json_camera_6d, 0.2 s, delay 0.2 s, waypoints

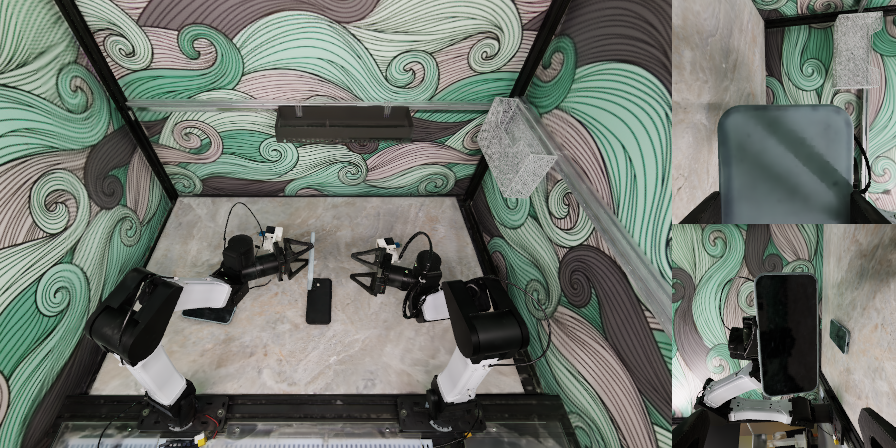R 50 113 823, -97 -20 17, 0 67 75, 92. L -78 83 855, 90 -21 38, 17 -63 -76, 74. Camera 883, 0 -65 -76
{"right": {"position": [0.050, 0.113, 0.823], "rotation": [0.260, -0.719, 0.644, -0.005, 0.666, 0.746], "gripper": 0.092}, "left": {"position": [-0.078, 0.083, 0.855], "rotation": [-0.394, -0.746, 0.538, 0.169, -0.633, -0.755], "gripper": 0.074}}

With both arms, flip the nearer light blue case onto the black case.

{"right": {"position": [0.088, 0.117, 0.828], "rotation": [0.420, -0.673, 0.609, -0.009, 0.668, 0.744], "gripper": 0.093}, "left": {"position": [-0.072, 0.114, 0.881], "rotation": [-0.362, -0.836, 0.412, 0.559, -0.548, -0.622], "gripper": 0.056}}
